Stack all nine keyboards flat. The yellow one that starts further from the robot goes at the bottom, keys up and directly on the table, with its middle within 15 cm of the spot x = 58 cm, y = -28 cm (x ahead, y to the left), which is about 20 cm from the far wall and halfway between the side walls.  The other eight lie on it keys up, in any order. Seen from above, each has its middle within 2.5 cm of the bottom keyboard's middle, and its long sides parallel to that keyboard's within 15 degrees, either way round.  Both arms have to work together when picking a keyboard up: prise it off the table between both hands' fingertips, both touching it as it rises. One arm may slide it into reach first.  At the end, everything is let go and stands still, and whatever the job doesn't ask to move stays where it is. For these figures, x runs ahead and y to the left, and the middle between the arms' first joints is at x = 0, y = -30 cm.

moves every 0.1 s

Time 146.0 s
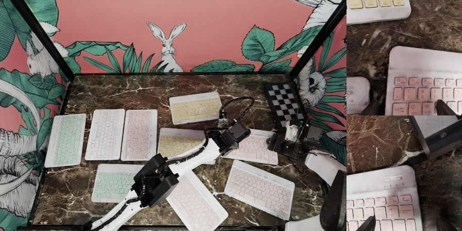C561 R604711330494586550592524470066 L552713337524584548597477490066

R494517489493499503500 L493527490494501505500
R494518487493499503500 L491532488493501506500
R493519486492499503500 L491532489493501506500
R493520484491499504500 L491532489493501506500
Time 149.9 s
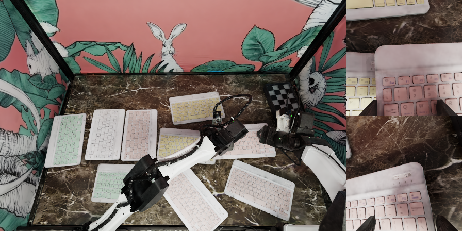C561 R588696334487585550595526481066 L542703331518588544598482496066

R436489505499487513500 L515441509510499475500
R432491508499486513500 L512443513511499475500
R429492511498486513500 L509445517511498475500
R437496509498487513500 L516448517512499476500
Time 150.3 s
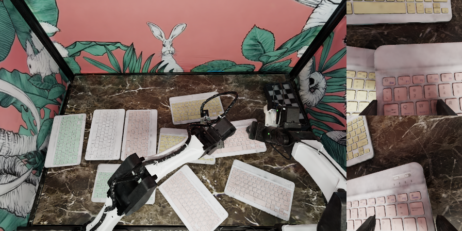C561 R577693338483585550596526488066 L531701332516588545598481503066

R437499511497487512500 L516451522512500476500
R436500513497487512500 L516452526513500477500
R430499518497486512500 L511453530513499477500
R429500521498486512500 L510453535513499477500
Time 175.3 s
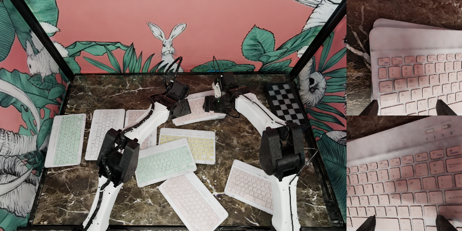C561 R538708372471590533596529505066 L503707367519588543594472516066

R478462491511500503500 L486470488508495498500
R479464491511500503500 L486474487508495498500
R481467490511501503500 L484478484508494498500
R480471483510501503500 L478482474506494499500
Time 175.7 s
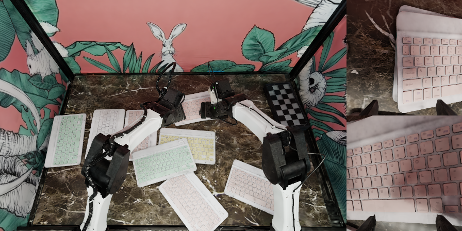C561 R533707364472590533596528507066 L496704358517588544594472520066

R477471480510500503500 L478480473506493499500
R475470482511500503500 L480478475508493499500
R476470483511501503500 L480479475508493499500
R481469493510501504500 L486483484507495499500
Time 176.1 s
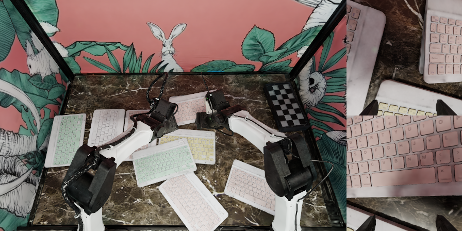C561 R528708354472590534596526509066 L488703346513588545594474524066

R481471492510502504500 L486485484507495499500
R481472489510502504500 L483487482506494499500
R479475481509501503500 L478489473505494500500
R480472488509501503500 L484487482505495500500
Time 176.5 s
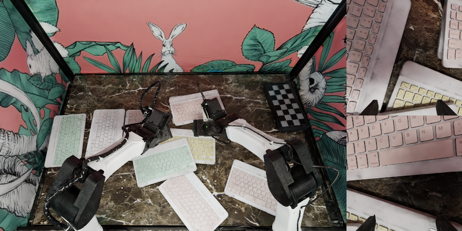C561 R525709346473590534596524510066 L481702337511588546593475527066

R480472490509501504500 L485487483506495499500
R481473489509502504500 L483490480506494500500
R480476482508502503500 L477494470504494501500
R481475488508501504500 L483492480505495500500
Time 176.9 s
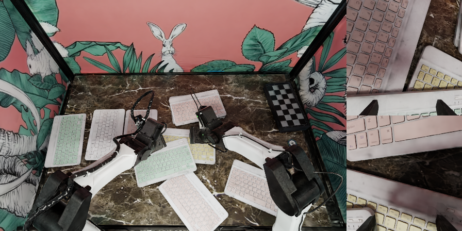C561 R521710338475590535597523511066 L475702328508588546592476530066

R480475488508501504500 L484492482505495500500
R481476488509502504500 L482495479505494500500
R480477482508502504500 L477498471504494501500
R481476487508501504500 L482496479504495501500
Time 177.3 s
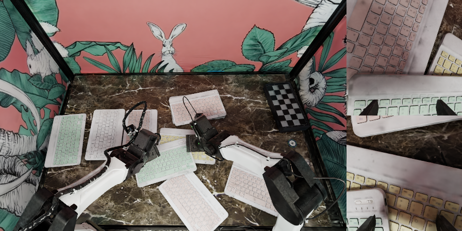C561 R518711331476590535597521513066 L469703319506588547591476533066

R481476491508502505500 L485496484504495501500
R484476494508503505500 L486498485504495501500
R485477492508503505500 L484501481503495501500
R484477492507502505500 L485499484503495501500
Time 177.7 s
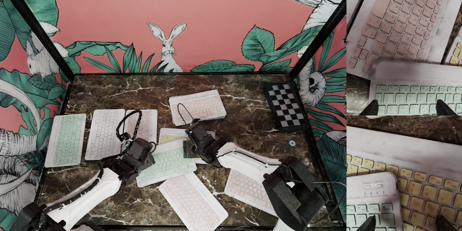C561 R515711326476590536597520513066 L464704312504588548590476536066

R485476495507502505500 L489497490504496501500
R487477499506502505500 L491500493503497501500
R488477500506502505500 L492502493502497501500
R489477500506501505500 L493502495502497501500
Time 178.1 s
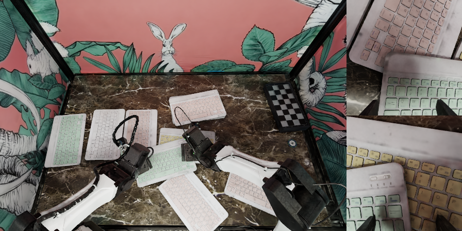C561 R514711323477590537597520513066 L462705308503588548590477537066

R489477500506501505500 L494500497503497501500
R488478499506501505500 L494500497504497501500
R488478500506501505500 L494500497504497500500
R489478500506501505500 L496499499504498500500
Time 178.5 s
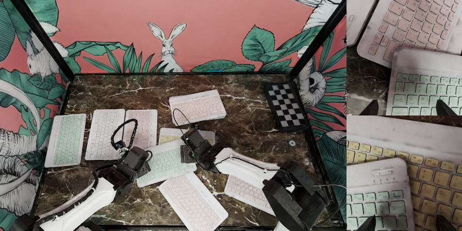C561 R513711322477590538597519513066 L460707306501588547590478539066

R490478502505501505500 L497497502504498500500
R491478503505501506500 L499495505504498500500
R491478503505501505500 L499495504504498500500
R491478503505501505500 L499495504504498500500
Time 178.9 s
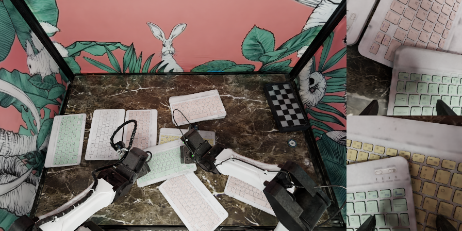C561 R512710321476589539597520513066 L460707306501588548589478539066

R491480504505501505500 L499495504504498500500
R494486504504501504500 L499496504503498500500
R497493504502501502500 L499498502
R499498503
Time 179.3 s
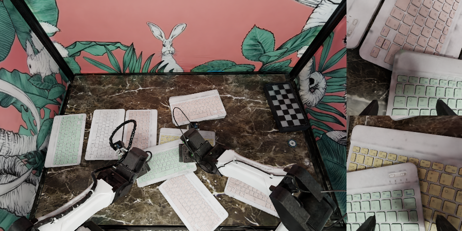C561 R511706322473587542596523513066 L460706307501587550589476540066

hold
hold
hold
R499504502 L501504502500501500500
R499508503 L501508504
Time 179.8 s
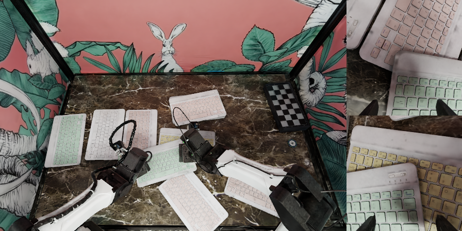C561 R510706322473587542596524513066 L460706307501586551589476540066

R499512503 L501511504
R500516502 L501514503
R501519501 L500514501
R503522499 L500512501
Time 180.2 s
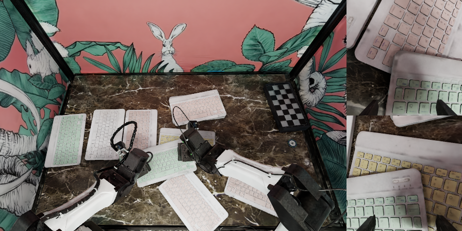C561 R509706324471585544596525514066 L460709308501586551588475540066

R505523496497500497500 L499511500498502501500
R507524493496500496500 L499511498497502501500
R509524491495500496500 L499512494495502501500
R510524490494500495500 L498513492494502501500
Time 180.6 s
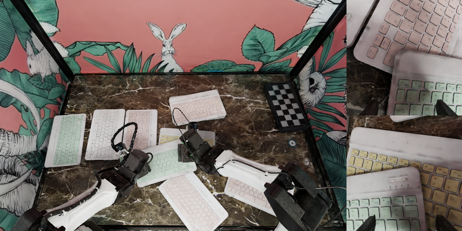C561 R510709323472586543596524514066 L460710307501586551589476539066

R510524489493500495500 L498514490493502501500
R510524488493500495500 L498515488492502501500
R511525487492500495500 L499513490493502501500
R512526485491500494500 L499510492494502501500
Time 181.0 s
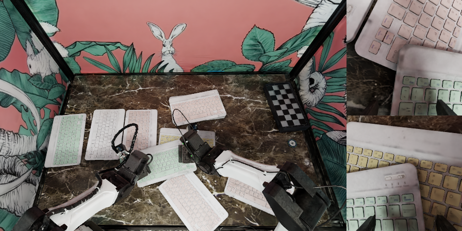C561 R510710323473587542596523513066 L459712306501587549589477540066

R505525484492500495500 L504508495495502500500
R498523483493500495500 L510507498496502500500
R491518484493498498500 L515504501497503497500
R485514484493496501500 L519498505499503494500
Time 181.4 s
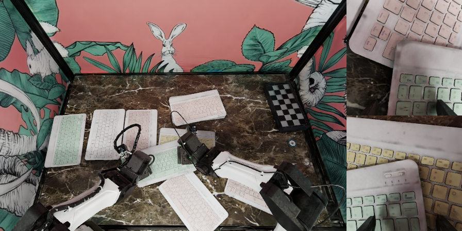C561 R509711322475587542597522512066 L461713305501588548590478538066

R483512484493495504500 L519495507500503492500
R482509486493494505500 L521493509501503491500
R481507487494494506500 L522491511502503491500
R478504488494493507500 L522489512503503491500
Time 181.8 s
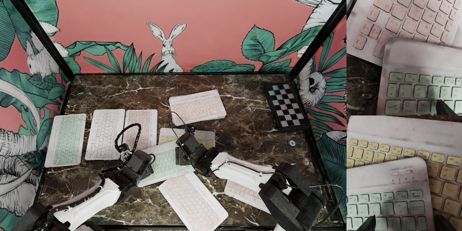C561 R507711321473587541596524513066 L463713306504588548589475538066

R475496492497493509500 L523483517506503491500
R472488497499494511500 L524477521508503491500
R471480498500494511500 L524469523509502491500
R470472499501494511500 L524462523509503490500
R472464498500494511500 L525455521509503490500
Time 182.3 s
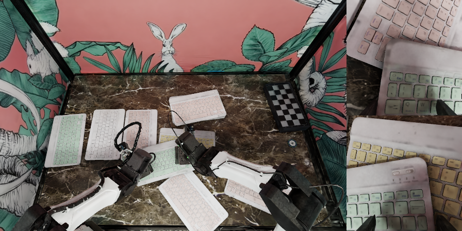C561 R507709321473587542596523513066 L462710307502587549589477538066

R473457497500493511500 L525449519508504489500
R473461495500493511500 L526457518508504489500
R473469495500493512500 L526468516507504488500
R473478494500493512500 L526477515506505488500
